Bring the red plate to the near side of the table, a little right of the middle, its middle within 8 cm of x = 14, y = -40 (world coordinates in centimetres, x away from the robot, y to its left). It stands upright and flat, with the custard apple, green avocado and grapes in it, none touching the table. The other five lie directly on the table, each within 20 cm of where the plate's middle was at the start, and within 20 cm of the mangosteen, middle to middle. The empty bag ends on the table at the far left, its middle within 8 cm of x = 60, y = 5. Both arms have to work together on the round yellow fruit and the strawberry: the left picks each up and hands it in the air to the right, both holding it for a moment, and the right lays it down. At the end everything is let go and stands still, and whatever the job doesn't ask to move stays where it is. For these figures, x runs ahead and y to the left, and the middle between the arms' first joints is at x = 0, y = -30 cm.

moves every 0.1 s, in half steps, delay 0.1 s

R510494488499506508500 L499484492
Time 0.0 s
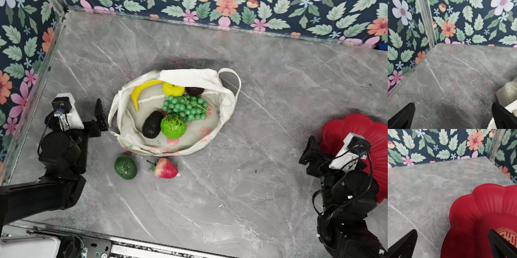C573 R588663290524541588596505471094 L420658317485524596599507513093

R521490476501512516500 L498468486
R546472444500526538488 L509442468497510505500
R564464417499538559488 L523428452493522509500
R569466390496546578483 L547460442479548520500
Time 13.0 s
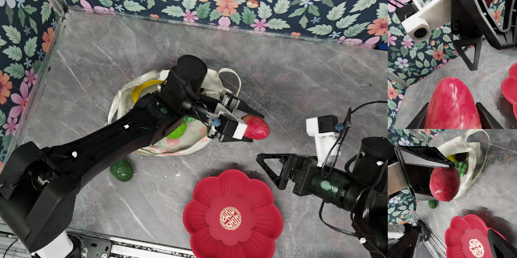C573 R537631275436560548572569510092 L534632290594519470465549420053

R463496607522522500500 L500504500
R469498596522518500500 L500504500
R480486578522516500500 L500504498
R486480563522514500500
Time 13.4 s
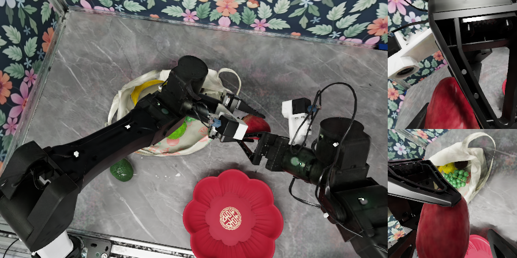C573 R529637286438559551572569508092 L534633291594519471465549420053

R494478550518514501500 L500494490
R498478541516514499500 L500490488
R502478538514512500500 L501490484
R502478536516512497500 L503490481
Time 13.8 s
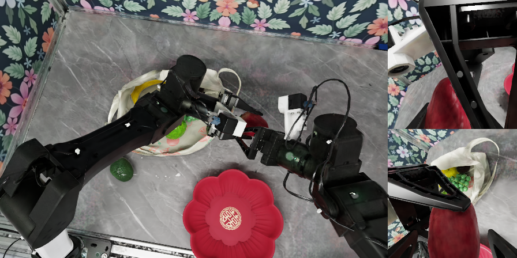C573 R527637288438558553572569509092 L533634292594519473467549419053

R502478536516512497500 L503490481
R502478536516512497500 L503490481
R502478536516512497460 L503490481
R502478536516512497460 L503490481
R512486537512514496460 L503486481500506498490
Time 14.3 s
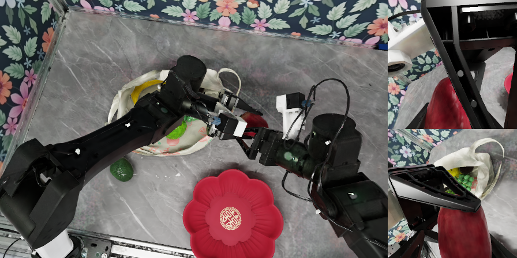C573 R526636288436556553571570511076 L533634292594520473467548419053

R509488531513510494460 L501488482496506499490
R504482526515504495460 L501488480492506501490
R502480522517500495460 L501488480492508501490
R502480522517500493460 L501488480492508501490
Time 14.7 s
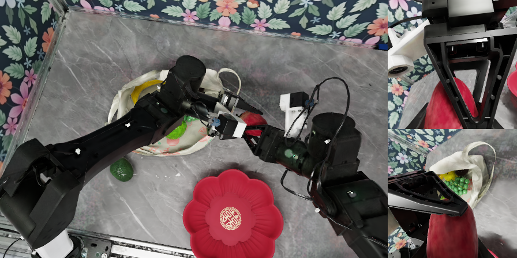C573 R528636290440557556571570505042 L533634293595519474468552421054

R502480522517500493460 L501488480492508501490
R502480522517500493490 L501488480492508501490
R502480522517500493490 L501488480492506501490
R502480522517500493490 L501488480492506501490
R502480522517500493490 L501488480492506501490
R502480522517500493490 L501488480492508501490
R502480522517500493490 L501488480492506501490
R502480522517500493490 L501488480492506501490
R502480522517500493490 L501488480492506501490
R502480522517500493529 L501488480492506501490
R502480522517500493529 L501488480492508501490
R502480522517500493526 L501488480492508499490
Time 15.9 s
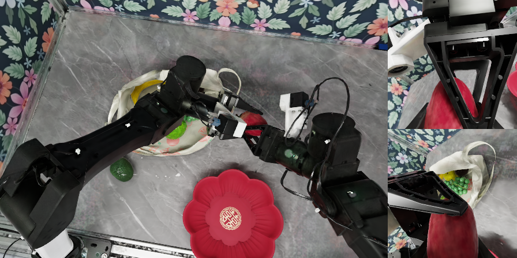C573 R528637290440557556571570505056 L534634291594519472466549420054

R501478518516500497500 L495490505
R498476511512500500500 L487494534508488499490
R497478509508500501500 L487496534510488498490
R498484502 L493498530510490498490
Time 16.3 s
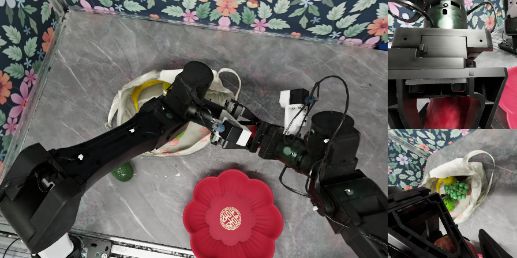C573 R528636293442556559573567509069 L535633286592518465461545420054

R498490500 L496504523508492499490
R499498496 L501508516504494501490
R499500494 L502508510
R499500496 L503506506
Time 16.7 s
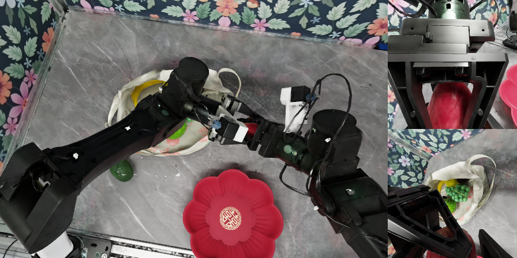C573 R528634294442554560573567510069 L534632288593518468464548420054

R501500496 L503506504
R501500496 L502504502
R501500496 L502504502
R501500496
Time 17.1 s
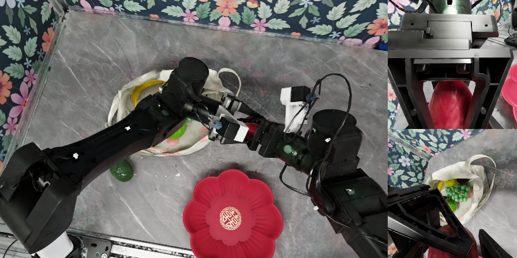C573 R528634294442554560573567510069 L534632289593519470464549420054

hold
hold
L500506500
L500506500
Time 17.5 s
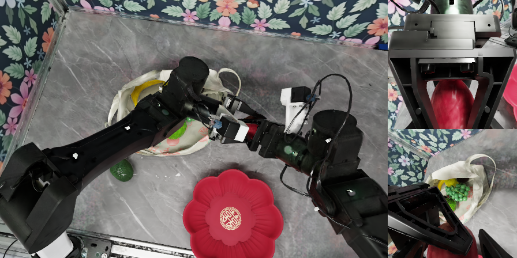C573 R528634293442555560573567510069 L534632289593518470465549420054

L500506500
L500506500
L500506500
L500506500
L500506500
L500506500
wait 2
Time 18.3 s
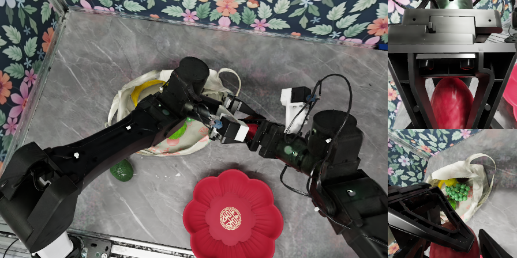C573 R528634293442555560573567509069 L534633289593519470464548420054

hold
hold
R500502500500500500460
R500502500500500500460
R500502500500500500460
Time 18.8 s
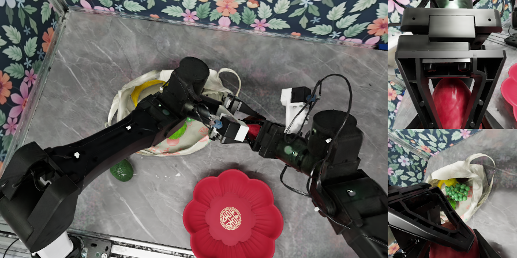C573 R528634293442555560573567509050 L534633289593519469464548420053

R498500500500500502460
R498500500500500502460
R498500500500500502460
hold
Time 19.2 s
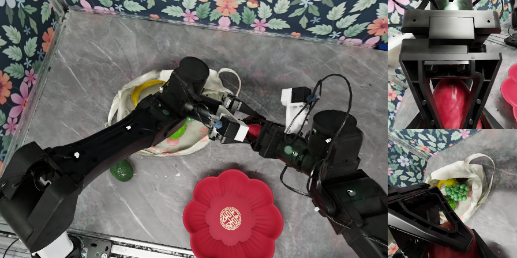C573 R528634293442555560573567509047 L534633289593519469464548420053

hold
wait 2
L500500500500500500526
L500500498500500500526
L500500498500500500523
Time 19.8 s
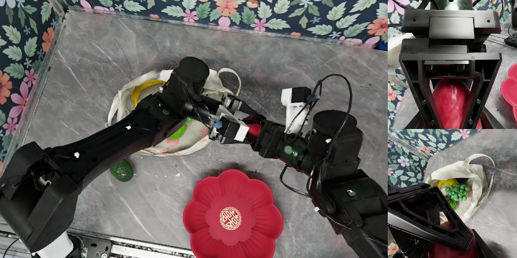C573 R528634293442555560573568509047 L534633289593519469464548420067

R500504498
R501506496
R501506496
R510496486 L485498505
R521486478 L467494509
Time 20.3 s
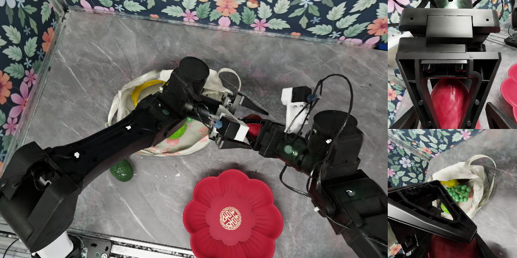C573 R528634293441554561572568509047 L534633289593519469464548420078

R558476470503500491490 L433496525498494500500
R592474465504502487490 L404496536496488503500
R622510505506508475490 L410494535486462504500
R626548538506510465490 L430488530479442505500
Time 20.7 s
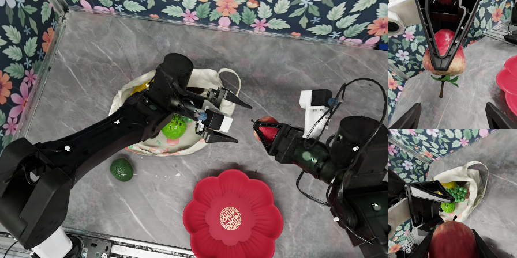C573 R537628290444552564574566510047 L524636295595520475468543416078

R626578565505508459490 L454492528473424506500
R632584576509510456490 L470492541471412507500
R646572578517510455490 L472496555471404507500
R654556576523512452490 L469500560469400509500
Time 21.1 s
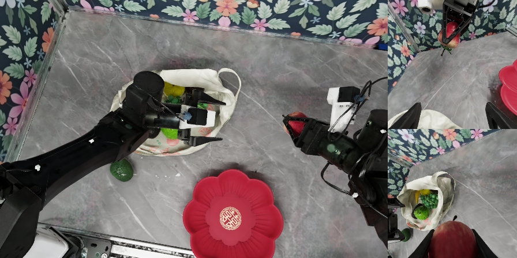C573 R557640298458560568584554504047 L515640297596526504496526404078

R661554569525512451490 L464502565469396509495
R664556561523512452490 L456506566469394509495
R668556550523512452490 L447516563465392512495
R671556541521512452490 L441526560463392512500
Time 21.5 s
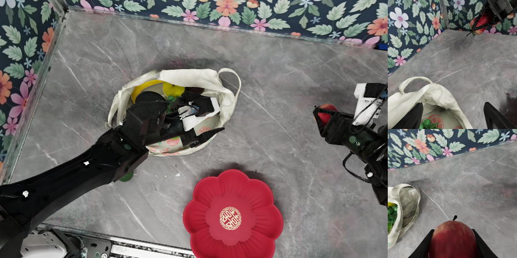C573 R582650307476560576593536501047 L512643304584537540539512409073

R671556529519510452490 L434532557462392514500
R671556519517510453490 L433524559464392514500
R668552511517510455490 L437514559466394514500
R663544508517510457490 L438526553466396516500
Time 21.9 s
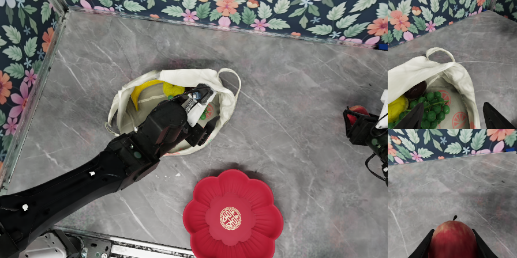C573 R608660309493558581598518496047 L506648310555553565576500435072

R627550510516506463490 L440552540468414517500
R595556513515502469490 L440566530472430517500
R553558516511498478490 L447576537482452515500
R527558516508496487490 L463574548494470511500
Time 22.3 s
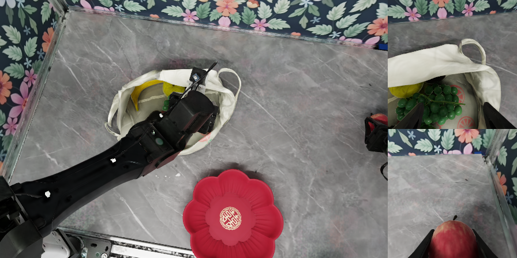C573 R627671308506554584599504490047 L501655317525566571595497468072

R514544512507496491490 L479542568501482506500
R511536506505498493490 L486506589507488503500
R509528503 L499462606510492498500
R506524499 L507444606512498498500
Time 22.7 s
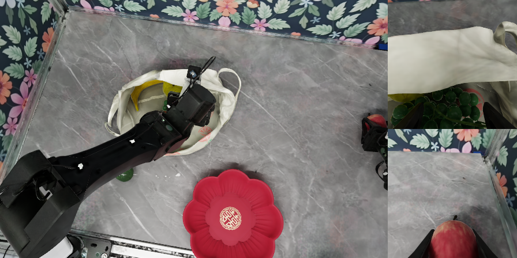C573 R629675310508550586600500491047 L498665326516570569598500478072

R504524497 L506450602506502501507
R503526495 L500468601501502506507
R503528493494500503523 L497488606498504511513
R501526494494500503523 L495500608498504511509
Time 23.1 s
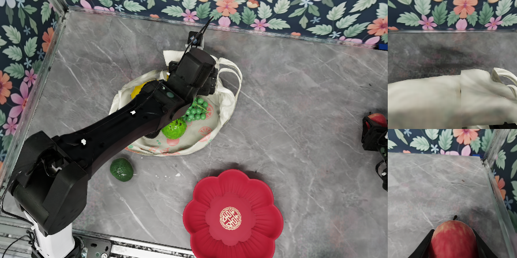C573 R629676310508549587600498492048 L500656344518566573598496480080

R499516496496500503521 L495508592496504511510
R498506498 L494512576496504511505
L495510547496504511500
L495506531498504511500
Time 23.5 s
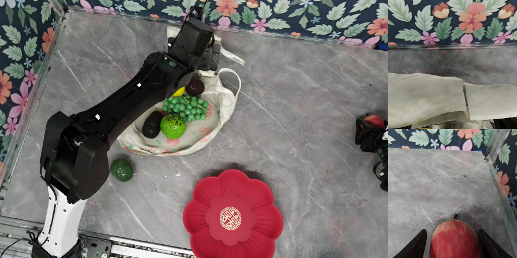C573 R629678310507550586600499492069 L500657360517566573598497480092

L494504513497502509500
L493502507499502508500
L493500505501500506500
L493500505501500506500
